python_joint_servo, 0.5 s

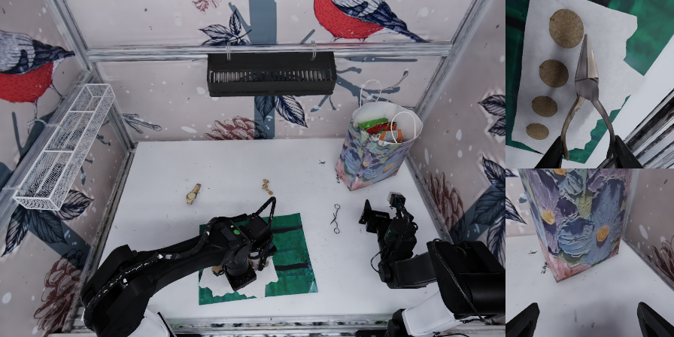R joints 0 89 11 67 13 1, 359 -343 106, 95 -22 -20, -23 -97 0, 93. L joints -49 87 56 -57 1 11, 164 105 65, 1 -2 -100, -88 -48 0, 46. Camera -123 64 886, 64 0 -77, -2 -100 -1
right.servo_j([-0.009, 1.559, 0.195, 1.172, 0.226, 0.024])
right.gripper.move(0.093)
left.servo_j([-0.862, 1.522, 0.983, -0.994, 0.022, 0.194])
left.gripper.move(0.046)

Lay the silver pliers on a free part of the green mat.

left.servo_j([-0.890, 1.696, 1.161, -1.032, 0.024, -0.289])
left.gripper.move(0.041)
